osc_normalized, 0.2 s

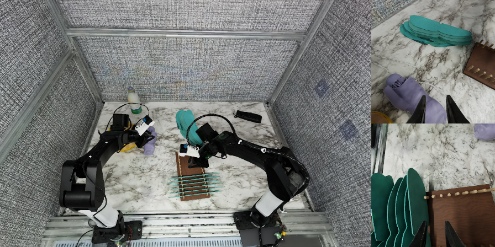R 243 -24 103, -7 60 -80, 99 -8 -15, 24. L 396 164 136, 42 -66 -62, -84 -55 2, 25. Camera -123 50 896, 61 -7 -79, -8 -100 3

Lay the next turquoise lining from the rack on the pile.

[-0.133, 0.039, -0.003, -0.050, -0.073, 0.116, 0.45, 0.000, 0.000, 0.000, 0.000, 0.000, 0.000, 0.45]
